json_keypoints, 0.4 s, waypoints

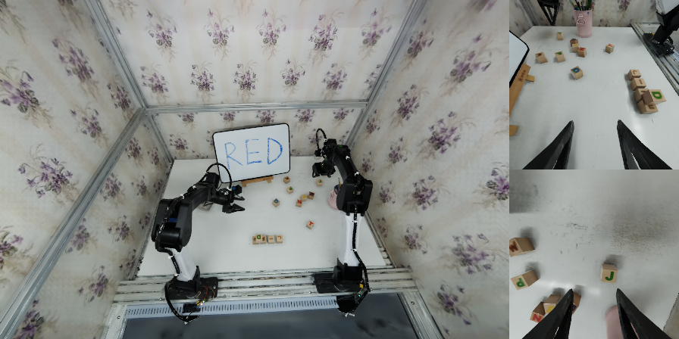R 514 -329 93, 24 8 -97, 15 -99 -5, 52. L 328 97 114, -1 -86 -51, -100 0 2, 52. Camera -141 53 910, 66 -2 -76, -4 -100 0
{"right": {"points": [486.0, -338.9, 209.4, 508.9, -293.5, 94.9, 519.7, -364.2, 91.5]}, "left": {"points": [329.2, 200.5, 175.4, 292.7, 97.2, 114.7, 364.2, 97.4, 113.6]}}

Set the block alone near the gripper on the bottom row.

{"right": {"points": [490.4, -347.8, 194.1, 516.8, -309.4, 77.8, 522.0, -381.5, 77.6]}, "left": {"points": [329.0, 200.5, 175.7, 292.2, 97.2, 115.0, 364.4, 97.4, 113.8]}}
